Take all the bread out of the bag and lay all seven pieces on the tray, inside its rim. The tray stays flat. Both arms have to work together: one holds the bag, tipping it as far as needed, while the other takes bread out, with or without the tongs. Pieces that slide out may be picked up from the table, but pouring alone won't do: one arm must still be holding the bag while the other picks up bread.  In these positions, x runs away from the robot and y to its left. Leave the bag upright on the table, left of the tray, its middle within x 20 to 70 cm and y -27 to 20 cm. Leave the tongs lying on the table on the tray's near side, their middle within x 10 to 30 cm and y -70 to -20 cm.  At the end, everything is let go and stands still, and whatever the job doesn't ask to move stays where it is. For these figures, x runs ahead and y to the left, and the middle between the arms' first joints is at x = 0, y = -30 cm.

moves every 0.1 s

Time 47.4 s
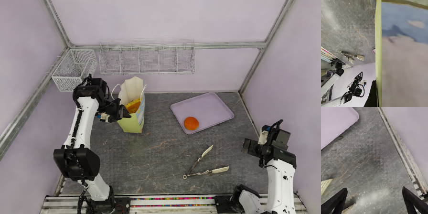C550 R617684338520583552594500465096 L462656364561577519493481598002

L514461488512505492499
L514461488512505492499
L513464489511504492499
L510472492508503493499
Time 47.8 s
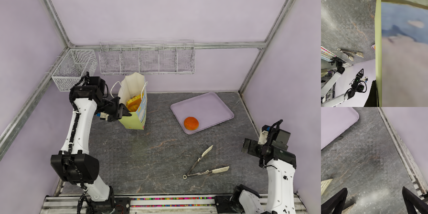C550 R617684338520583552594500465096 L464648362564573524495473596002

L507485496504502495499
L504497500500501497499
L502504502
L500505503
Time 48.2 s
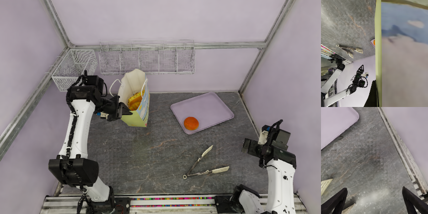C550 R617684338520583552594500465096 L466645361567570525496470595002

L499505503
L499505503
L499505503
L499504502
L499503502
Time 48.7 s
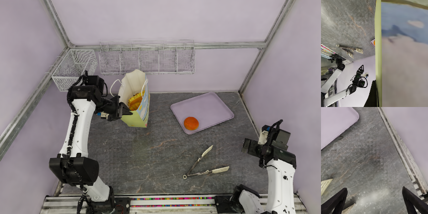C550 R617684338520583552594500465096 L466646361567570524496471596002

L499502501
L499502501
hold
hold
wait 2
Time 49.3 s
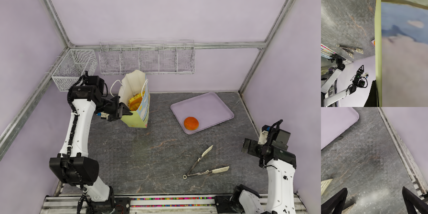C550 R617684338520583552594500465096 L466646361567570524496472596002

hold
L502500498505507500499
L504501495510514500499
L506503493514520499499
L507505492516523499499
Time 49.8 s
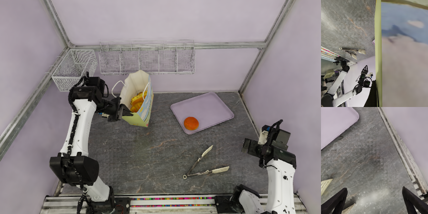C550 R617684338520583552594500465096 L467648360569569521507465593002

L507506493518525498499
L507506494519525498499
L506507496521525498499
L505509498522524498499
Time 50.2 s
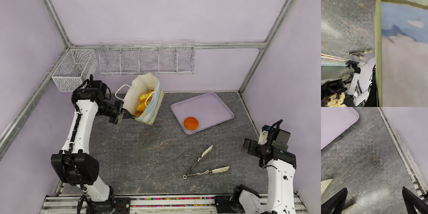C550 R617684338520583552594500465096 L468651359573567515528451583002

L504509501523523498499
L503508503525522499499
L502507506526522499499
L501506506527521499499
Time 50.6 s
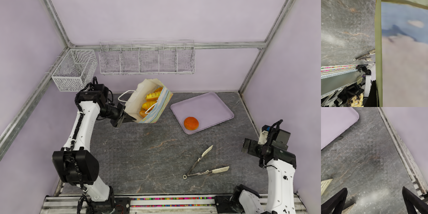C550 R617684338520583552594500465096 L469656359575565513544437564002

L501506508527520500499
L501507508527520500499
L501507509528519500499
L501508511528519501499
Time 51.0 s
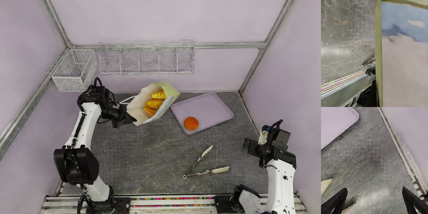C550 R617684338520583552594500465096 L469661362575565514556427540002

L501508512528519501499
L501507513529518502499
L500509514529518502499
L500510514529517502499
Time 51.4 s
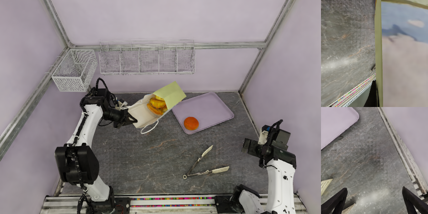C550 R617684338520583552594500465096 L469666365575564516563423512002

L500509515530517503499
L500509516530517503499
L500508517531517504499
L500509518531516504499
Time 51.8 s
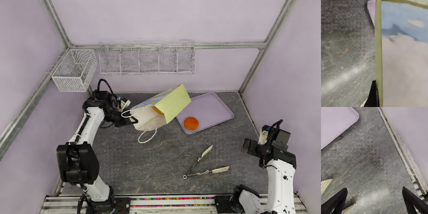C550 R617684338520583552594500465096 L469671368575563520566427483002

L500511519530516504499
L500512520530516505499
L500512521531516505499
L501513521531515505499
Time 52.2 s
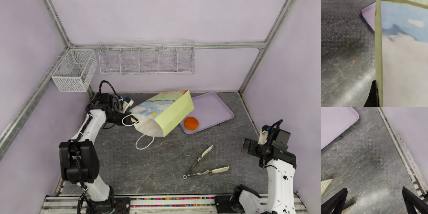C550 R617684338520583552594500465096 L469677373575562525565438457002

L502514521530515505499
L502515522530515505499
L503516523531515504499
L504518523531515504499
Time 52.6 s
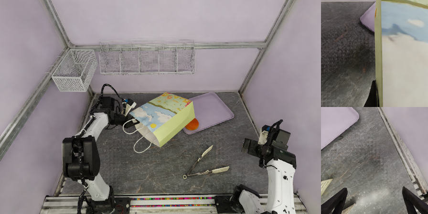C550 R617684338520583552594500465096 L469685378575560530561456435002

L506517522530514503499
L508514521528513502499
L508509519524512501499
L509504516521510499499
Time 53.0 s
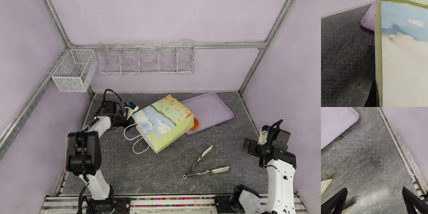C550 R617684338520583552594500465096 L469693383575557535556475421002

L511500512517509497499
L512499508514508495499
L513497506511508494499
L512497505510507494499
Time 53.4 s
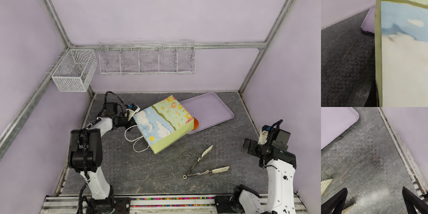C550 R617684338520583552594500465096 L470695386576553537552485416002

L512497504509507494499
L512498503508507494499
L511497502506506494499
L510495500504505495499
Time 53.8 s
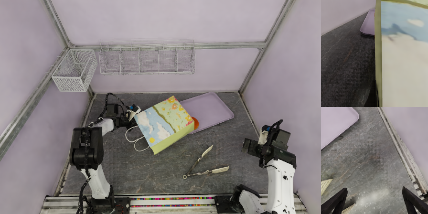C550 R617684338520583552594500465096 L471697388578550538549490413002

L508493498503504495499
L508492498502503495499
L507493497501503496499
L507494497500503496499
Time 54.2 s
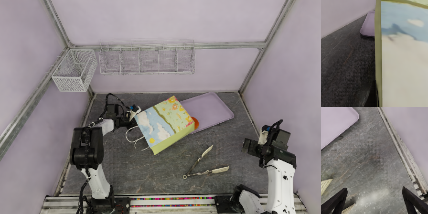C550 R617684338520583552594500465096 L472697388579548538547492412002

L506494497500503496499
L504495498500502497499
L502497499
hold
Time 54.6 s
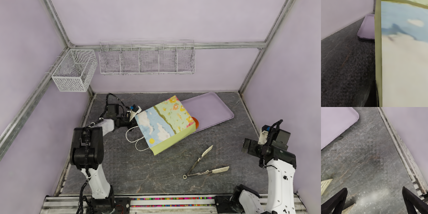C550 R617684338520583552594500465096 L473695387581545537545491411002

hold
hold
hold
hold
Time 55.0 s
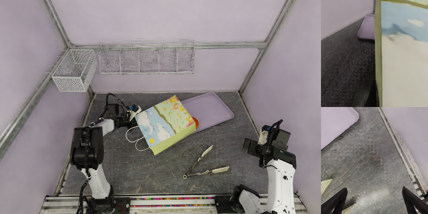C550 R617684338520583552594500465096 L473695387581545536545490411002

L504502502501501497499
L508504503502502494499
L511505504503503493499
L511506503503503492499
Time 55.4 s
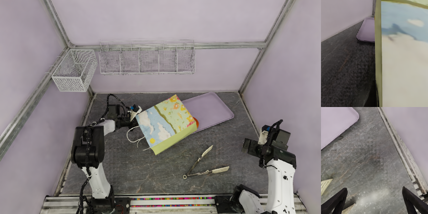C550 R617684338520583552594500465096 L475696388584541536543490410002

L510503503503503493499
L509500503504503493499
L509499503504503493499
L510500502504503493499
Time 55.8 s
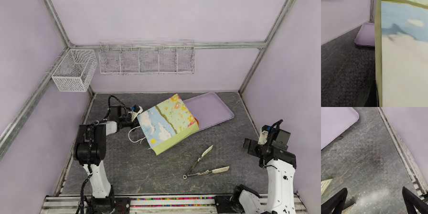C550 R617684338520583552594500465096 L478696389588533534540490409002

L510501502503503493499
L510501502502503493499
L511501503502503494499
L511501504502502495499
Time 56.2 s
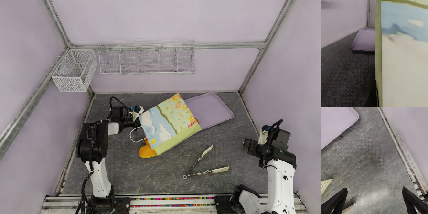C550 R617684338520583552594500465096 L482695389591526531535490407002

L511502504502501495499
L511503504502501495499
L513504506502500496499
L515505507502500496499
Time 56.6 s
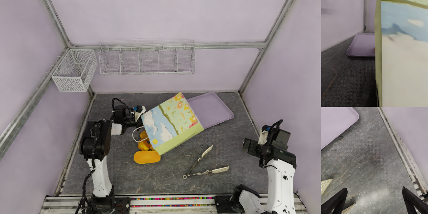C550 R617684338520583552594500465096 L487695389594519528530490405002

L518504509503499497499
L518504511503498497499
L519502513504496497499
L519500515504495497499
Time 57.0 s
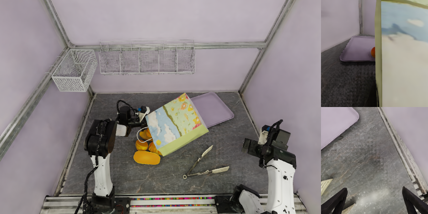C550 R617684338520583552594500465096 L494695388596514523525489404002

L519498517504494498499
L519497519503492499499
L519496522503490499499
L519496524503488499499
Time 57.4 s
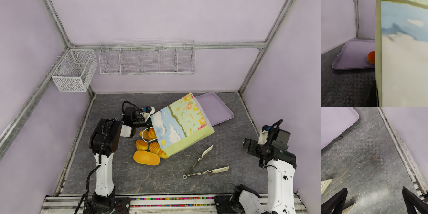C550 R617684338520583552594500465096 L502694388597510521522490403002

L519498525502487499499
L519498525502486500499
L518497526503486500499
L518496526503486500499
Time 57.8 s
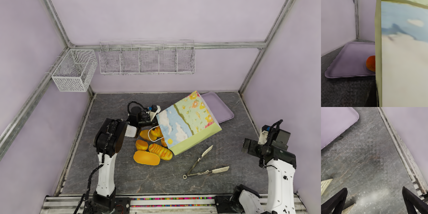C550 R617684338520583552594500465096 L511692389597508522523489403002

L517496527503485500499
L517496527503485500499
L517495526502485500499
L516494526502485500499
